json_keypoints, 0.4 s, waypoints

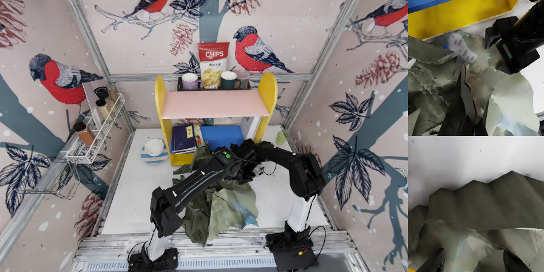R 312 -142 58, -13 43 -89, -99 -9 11, 60. L 256 -57 224, 36 -17 -92, -37 -93 3, 0. Camera -104 106 890, 67 -9 -74, -12 -99 0
{"right": {"points": [328.2, -193.9, 164.5, 351.8, -138.5, 53.3, 272.6, -145.5, 61.8]}, "left": {"points": [213.1, -36.9, 334.2, 252.4, -66.7, 224.4, 259.8, -48.2, 223.8]}}

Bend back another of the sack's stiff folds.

{"right": {"points": [324.1, -198.3, 142.3, 342.5, -151.4, 26.0, 262.3, -158.6, 39.0]}, "left": {"points": [254.3, -74.3, 318.7, 302.8, -111.1, 214.9, 309.7, -92.4, 213.3]}}
